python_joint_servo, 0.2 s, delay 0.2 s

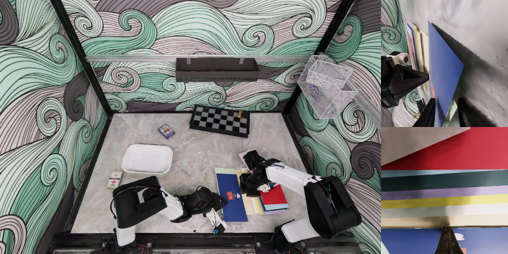R joints 19 86 42 -42 -14 106, 209 -190 18, -1 25 -97, -100 -5 0, 0. L joints -66 107 34 40 5 94, 158 -92 23, 26 -80 -54, -15 52 -84, 31. Camera -128 53 884, 65 0 -76, -1 -100 0
right.servo_j([0.334, 1.504, 0.733, -0.736, -0.243, 1.857])
right.gripper.move(0.000)
left.servo_j([-1.148, 1.865, 0.585, 0.696, 0.081, 1.633])
left.gripper.move(0.031)

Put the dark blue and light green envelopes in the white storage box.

right.servo_j([0.292, 1.440, 0.798, -0.884, -0.245, 1.811])
left.servo_j([-1.173, 1.777, 0.627, 0.623, 0.027, 1.724])
left.gripper.move(0.000)
